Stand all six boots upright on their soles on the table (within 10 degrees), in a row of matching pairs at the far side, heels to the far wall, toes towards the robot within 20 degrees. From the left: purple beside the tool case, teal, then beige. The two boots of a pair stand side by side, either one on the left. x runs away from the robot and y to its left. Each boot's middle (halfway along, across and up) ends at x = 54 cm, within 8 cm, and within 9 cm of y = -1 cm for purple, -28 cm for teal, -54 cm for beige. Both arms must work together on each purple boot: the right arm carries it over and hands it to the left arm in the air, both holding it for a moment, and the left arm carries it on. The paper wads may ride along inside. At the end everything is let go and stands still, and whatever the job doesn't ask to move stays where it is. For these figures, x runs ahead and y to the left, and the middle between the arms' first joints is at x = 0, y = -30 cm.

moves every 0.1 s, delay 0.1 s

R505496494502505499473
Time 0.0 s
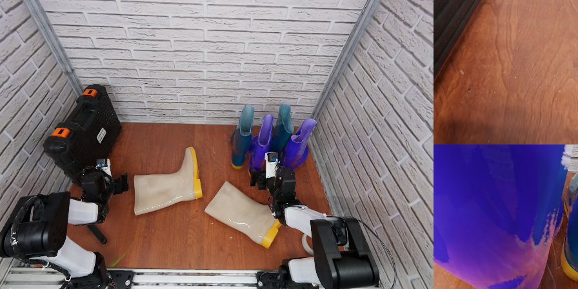C551 R553688375484538591599500517094 L399704374487549586599500515094

R509492488505511498473
R515486481508517497486
R518476480512521497500
R525469483515525497500
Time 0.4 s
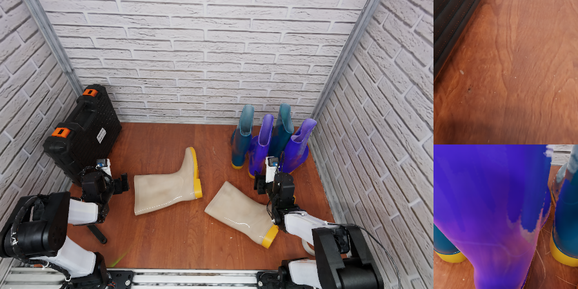C551 R555689370493538592600497509068 L399704374487549586599500515094

R530467485516528498500
R534466489516529498500
R537464491516530499500
R536460496516530499500
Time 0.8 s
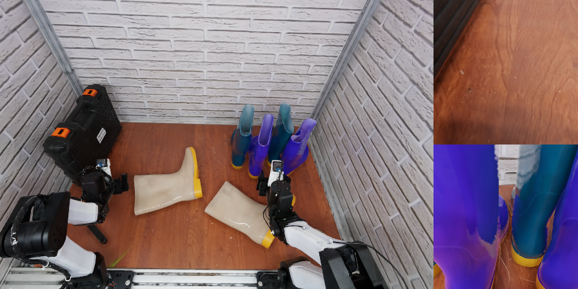C551 R561682366516527595599492486068 L399704374487549586599500515094

R534457498516530499500
R525452502517529499500
R517448507517529500500
R507451509516527500500
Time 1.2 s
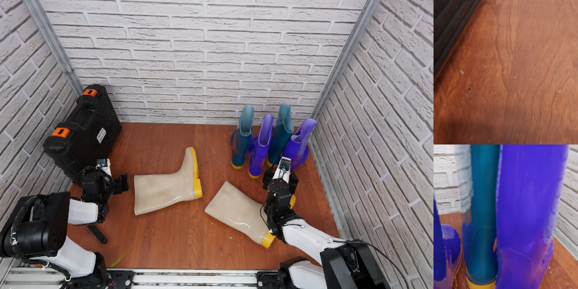C551 R569673365541515590591491460068 L399704374487549586599500515094

R502456509514526501500
R505468508511521501500
R508478507508515501500
R510486506506511501500
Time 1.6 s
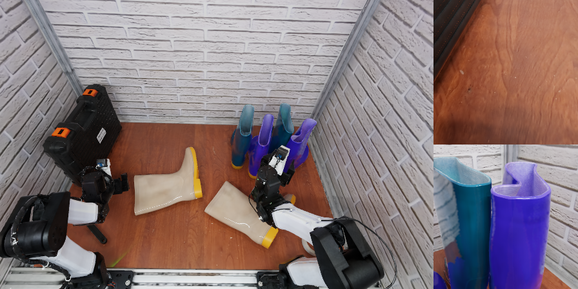C551 R569663370559505581581495441068 L399704374487549586599500515094

R508489507504508501500
R506489509504506501500
R507489509504505501500
R507490509504505501500
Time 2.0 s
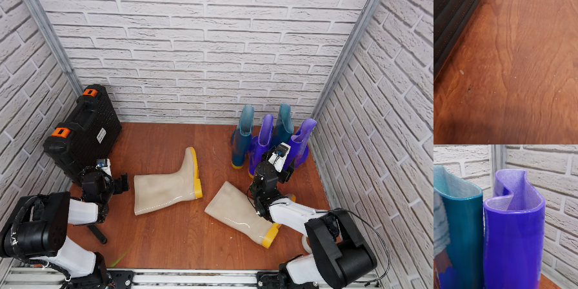C551 R570662372564503577577497436068 L399704374487549586599500515094

R505491507503504501500
R503491505503503501500
R503491503503502501500
R503493503503502500500
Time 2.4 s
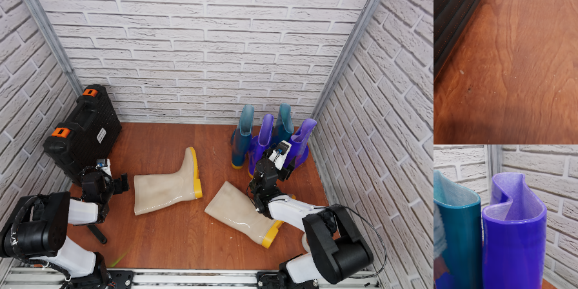C551 R571661373565503576576498435068 L399704374487549586599500515094

R502493503503502500500
R502493503502502500500
R502493502
R502495501
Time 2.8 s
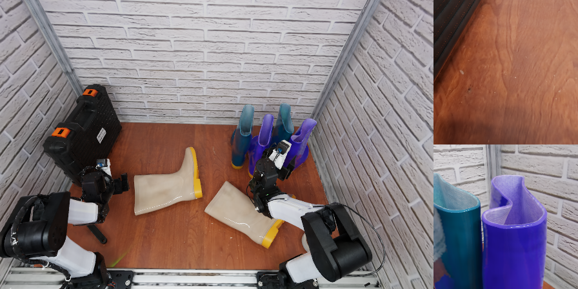C551 R571660374566502575575499434068 L399704374487549586599500515094

R501498500
hold
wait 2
R509500508500501501500
R519500516500502501500
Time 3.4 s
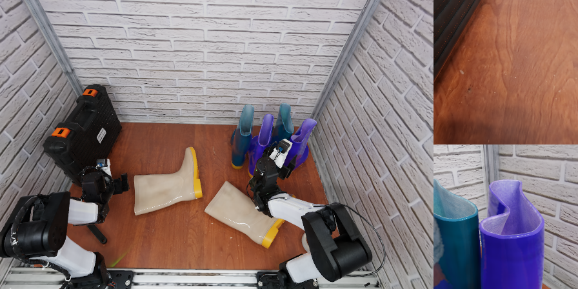C551 R572659374567501574574499433068 L399704374487549586599500515094

R524503523
R521509526
R515512526498497500500
R512510525499496501500
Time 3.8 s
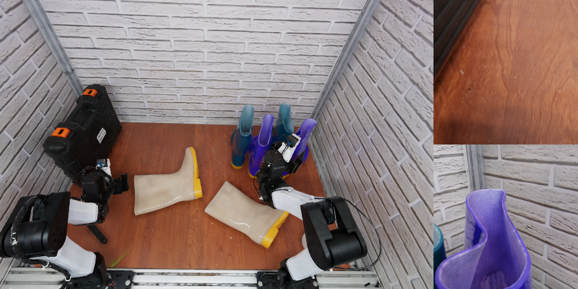C551 R581660380572501570570499428068 L399704374487549586599500515094

R510507523500496501500
R509505521501496501500
R503506516500495501500
R498506511499494501500
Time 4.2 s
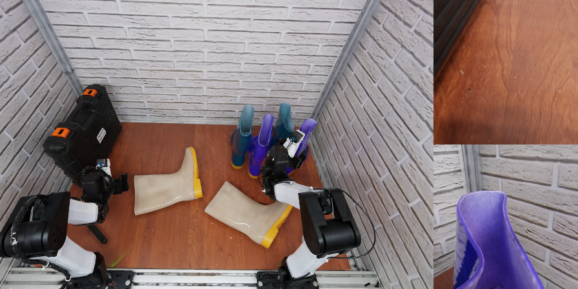C551 R587661385573501569569499427068 L399704374487549586599500515094

R494506508499494501460
R494507507498495501460
R495507505498496501460
R496507505498497501460
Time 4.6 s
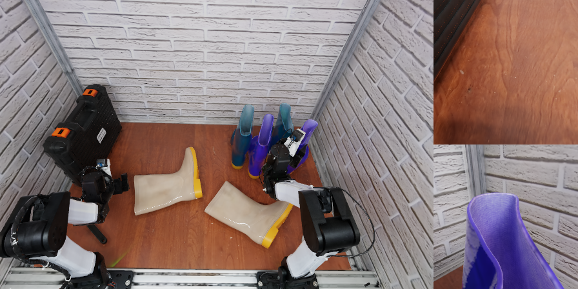C551 R587661386571501570570499429051 L399704374487549586599500515094

R496507504498497501460
R496507504499497501490
R497507503499497501490
R497506503499497501490
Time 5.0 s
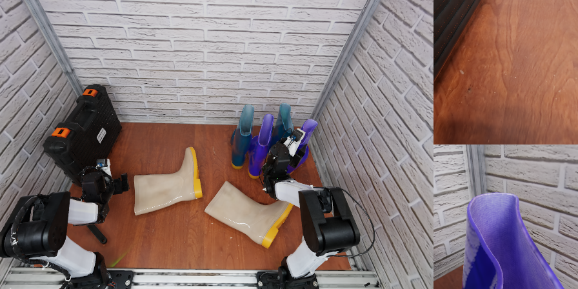C551 R587661387571501570570499429051 L399704374487549586599500515094

R497506503499497501490
R498493502498497501490
R499480501498497500490
R501466496497497500490
R502454489497498500490
R502453486
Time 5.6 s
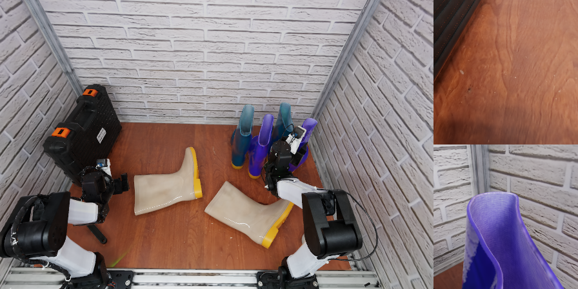C551 R587660388569506572573496431051 L399704374487549586599500515094

R505443480501501499490
R507433476504502498490
R508431475506503498490
R510423470509505498490
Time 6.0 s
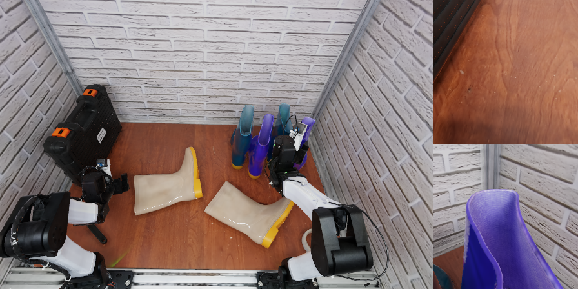C551 R585656385563517575577489437051 L399704374487549586599500515094

R511428475513506498490
R511431480516507498490
R512423476517507498490
R512425478518507498490
